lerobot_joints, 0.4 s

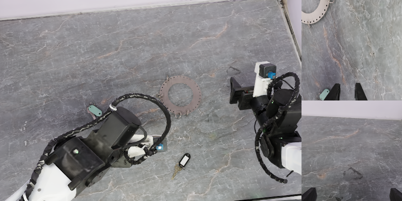R joints -2 88 22 42 -3 -3, 386 -314 90, 92 1 -39, 2 -100 3, 90. L joints -47 86 60 -40 -2 48, 241 51 113, 30 -28 -91, -94 5 -33, 17. Camera 127 3 741, 33 -3 -94, -11 -99 0
{"right_j1.pos": -2.3, "right_j2.pos": 87.5, "right_j3.pos": 21.7, "right_j4.pos": 42.2, "right_j5.pos": -2.6, "right_j6.pos": -3.2, "right_grip.pos": 100, "left_j1.pos": -47.4, "left_j2.pos": 85.7, "left_j3.pos": 60.4, "left_j4.pos": -39.8, "left_j5.pos": -2.4, "left_j6.pos": 48.1, "left_grip.pos": 19}

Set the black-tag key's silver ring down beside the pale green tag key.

{"right_j1.pos": -2.3, "right_j2.pos": 87.5, "right_j3.pos": 21.7, "right_j4.pos": 42.2, "right_j5.pos": -2.6, "right_j6.pos": -3.2, "right_grip.pos": 100, "left_j1.pos": -54.9, "left_j2.pos": 98.7, "left_j3.pos": 75.3, "left_j4.pos": -52.1, "left_j5.pos": 2.7, "left_j6.pos": 60.8, "left_grip.pos": 18}
